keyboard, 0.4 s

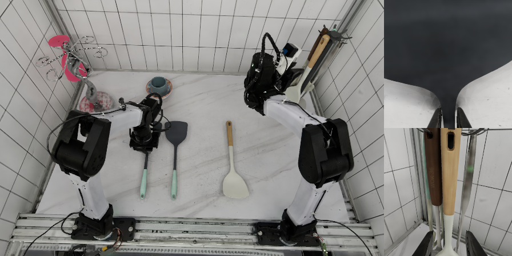R 364 544 590, 89 1 45, 45 -2 -89, 30. L -158 833 421, -1 100 -4, 100 1 -2, 14. Camera 850, 2 84 54, 100 -2 0

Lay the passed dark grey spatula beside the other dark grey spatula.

R> d4 f5 w2 x1 L> z22
